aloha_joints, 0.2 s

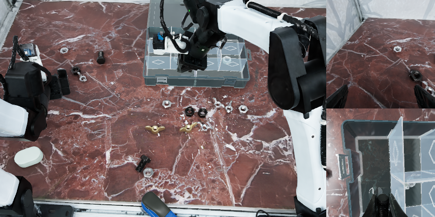R joints 27 131 107 -50 -18 -61, 429 -30 49, 9 39 -92, 100 -1 10, 15. L joints 0 91 18 48 -16 -4, 364 346 67, 86 27 -42, 27 -96 -6, 95. Camera -124 -5 708, 53 3 -85, 5 -100 0
[0.006, 1.584, 0.307, 0.831, -0.278, -0.063, 1.00, 0.478, 2.292, 1.869, -0.871, -0.309, -1.072, 0.16]

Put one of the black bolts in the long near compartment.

[0.006, 1.584, 0.307, 0.831, -0.278, -0.063, 1.00, 0.478, 2.292, 1.869, -0.871, -0.309, -1.072, 0.29]
